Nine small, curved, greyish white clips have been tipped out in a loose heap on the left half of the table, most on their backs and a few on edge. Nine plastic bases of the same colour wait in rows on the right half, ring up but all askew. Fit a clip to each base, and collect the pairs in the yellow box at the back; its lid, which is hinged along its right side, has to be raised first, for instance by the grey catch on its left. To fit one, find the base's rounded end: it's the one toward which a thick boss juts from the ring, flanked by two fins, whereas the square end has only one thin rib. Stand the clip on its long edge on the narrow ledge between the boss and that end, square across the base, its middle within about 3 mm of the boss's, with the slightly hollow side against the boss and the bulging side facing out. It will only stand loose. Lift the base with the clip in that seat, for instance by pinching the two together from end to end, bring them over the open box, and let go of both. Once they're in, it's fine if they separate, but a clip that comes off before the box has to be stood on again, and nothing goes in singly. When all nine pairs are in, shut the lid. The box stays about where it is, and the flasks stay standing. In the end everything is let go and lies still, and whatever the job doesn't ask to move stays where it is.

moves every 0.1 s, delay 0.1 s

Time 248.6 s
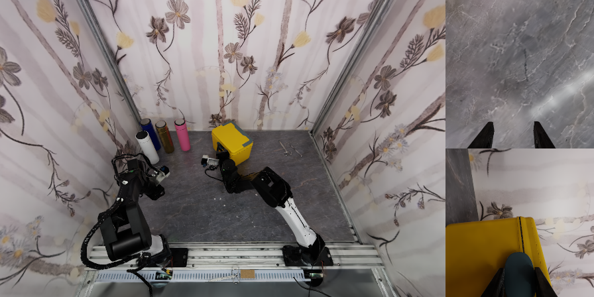C551 R498693415477494597503400494032 L428708351519594528582500443041

R502499502
R502499501
R502499501
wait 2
R501499501500501500524
R501499501500501500524
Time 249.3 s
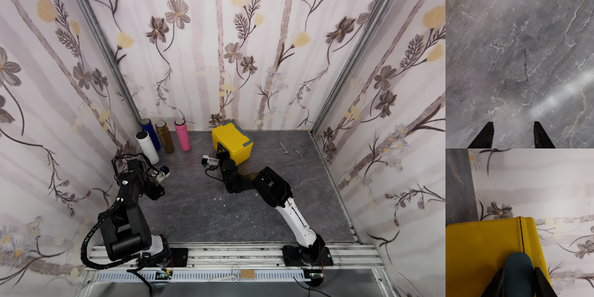C551 R499693415477493597503400494035 L428708351519594528582500443041

R500500500500501500517
R497500498
R497501498
R497501498
R497501498
R498501499
R499502488
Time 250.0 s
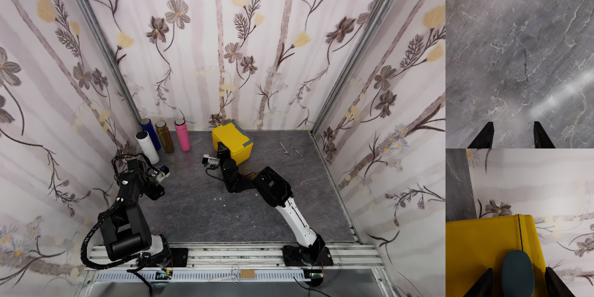C551 R500693416478493597503400493054 L428708351519594528582500443041

R500504477
R503505461
R501499451
R500490456
